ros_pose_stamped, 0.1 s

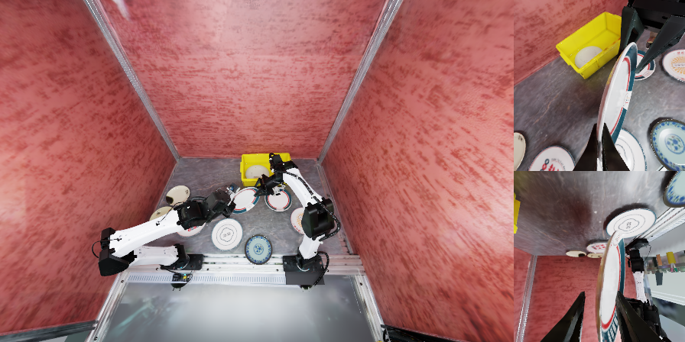R 292 -60 232, -14 74 -66, -99 -15 3, 35. L 228 52 261, 69 -34 -64, -57 -80 -19, 6. Camera -129 -65 924, 63 0 -78, 1 -100 1
right_pose: {position: {x: 0.2915, y: -0.0604, z: 0.2322}, orientation: {x: -0.687, y: 0.596, z: 0.324, w: 0.259}}
right_gripper: {position: 0.0345}
left_pose: {position: {x: 0.2277, y: 0.0524, z: 0.2606}, orientation: {x: 0.849, y: -0.313, z: 0.423, w: 0.046}}
left_gripper: {position: 0.0058}

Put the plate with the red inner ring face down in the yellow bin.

right_pose: {position: {x: 0.2941, y: -0.0613, z: 0.2372}, orientation: {x: -0.690, y: 0.595, z: 0.312, w: 0.270}}
right_gripper: {position: 0.0337}
left_gripper: {position: 0.0000}
